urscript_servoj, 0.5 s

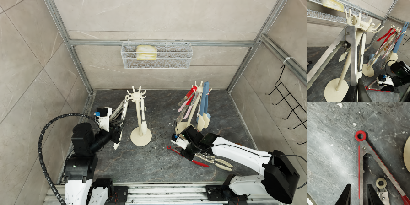R joints 44 78 46 -39 -5 -12, 195 -98 69, 18 28 -94, 84 -55 0, 27. L joints 0 35 51 -32 36 -11, 226 207 341, 78 -59 -21, -51 -79 34, 4. Camera -115 85 886, 64 -2 -77, -1 -100 1
servoj([0.7734, 1.3685, 0.8015, -0.6747, -0.0790, -0.2114]) # right
rq_move(183) # right
servoj([0.0074, 0.6051, 0.8830, -0.5525, 0.6311, -0.1852]) # left
rq_move(244) # left

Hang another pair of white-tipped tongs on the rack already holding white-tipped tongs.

rq_move(180) # right
servoj([-0.0654, 0.5213, 0.6523, -0.2203, 0.5780, -0.3189]) # left
rq_move(255) # left
